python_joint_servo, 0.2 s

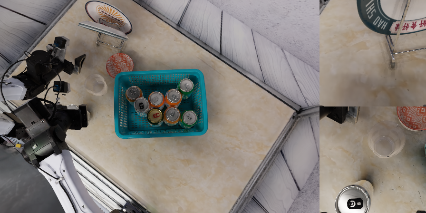R joints 71 111 108 -58 17 32, 211 126 223, 44 35 -83, 56 -83 -5, 76. L joints 2 87 24 34 -6 0, 382 336 85, 87 13 -48, 11 -99 -6, 88. Camera 277 -188 960, 15 11 -98, 59 -81 0
right.servo_j([1.233, 1.929, 1.891, -1.015, 0.298, 0.554])
right.gripper.move(0.076)
left.servo_j([0.029, 1.517, 0.419, 0.587, -0.110, 0.002])
left.gripper.move(0.088)

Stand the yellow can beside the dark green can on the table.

right.servo_j([1.153, 1.922, 1.874, -1.138, 0.303, 0.640])
right.gripper.move(0.077)
